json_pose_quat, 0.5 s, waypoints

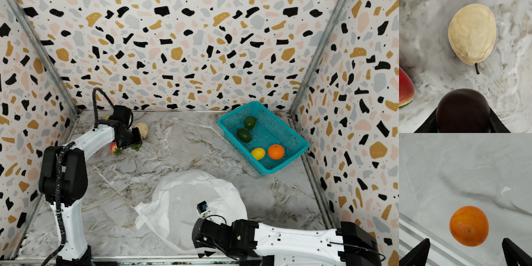R 102 -96 67, 34 30 -89, 47 -87 -11, 89. L 498 209 68, 42 -13 -90, 20 -95 23, 46. Camera -121 -55 888, 63 -2 -77, -1 -100 1
{"right": {"position": [0.102, -0.096, 0.067], "rotation": [0.107, -0.946, -0.228, -0.207], "gripper": 0.089}, "left": {"position": [0.498, 0.209, 0.068], "rotation": [0.093, 0.966, 0.126, 0.208], "gripper": 0.046}}

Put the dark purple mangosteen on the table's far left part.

{"right": {"position": [0.113, -0.094, 0.026], "rotation": [0.005, -0.963, -0.228, -0.143], "gripper": 0.087}, "left": {"position": [0.498, 0.210, 0.030], "rotation": [0.080, 0.973, 0.127, 0.174], "gripper": 0.035}}
